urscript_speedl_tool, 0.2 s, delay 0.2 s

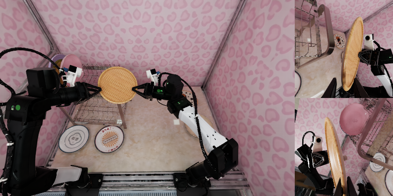R -63 456 436, -98 -3 17, 4 92 40, 5. L -218 413 387, 69 42 59, 64 -73 -23, 30. Camera 890, -1 77 64, 100 1 0

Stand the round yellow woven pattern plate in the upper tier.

speedl(in_tool([-0.001, 0.002, 0.000, -0.01, 0.00, 0.01]), a=5) # right
rq_move(255) # right
speedl(in_tool([0.001, -0.001, 0.026, 0.00, 0.01, 0.00]), a=5) # left
rq_move(174) # left
